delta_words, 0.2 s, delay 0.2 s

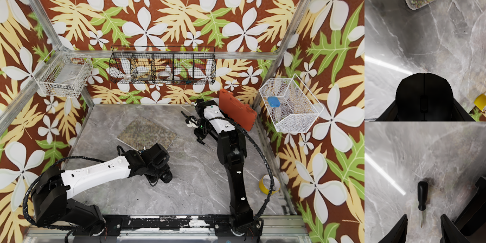R 122 822 554, 1 100 -2, 60 1 80, 44. L -84 785 328, 33 91 24, 74 -40 54, 57. Camera 882, 1 78 63, 100 -1 0

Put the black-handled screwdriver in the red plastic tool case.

R down 21 near 3 cw 2 open 1 L right 0 tipaway 0 close 26
